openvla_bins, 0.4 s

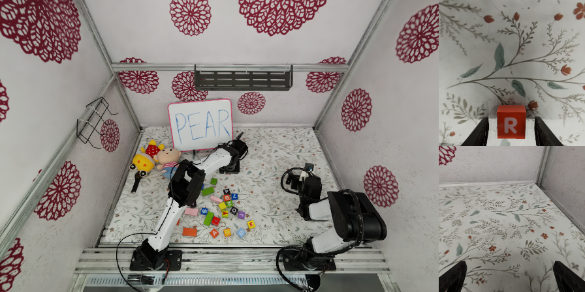R 402 136 928, 21 -51 84, 98 14 -16, 93. L 49 132 1008, -1 39 92, 100 1 0, 47. Camera 884, 0 -64 -77

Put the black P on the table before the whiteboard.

128 128 128 128 128 128 255 128 113 95 136 136 118 130
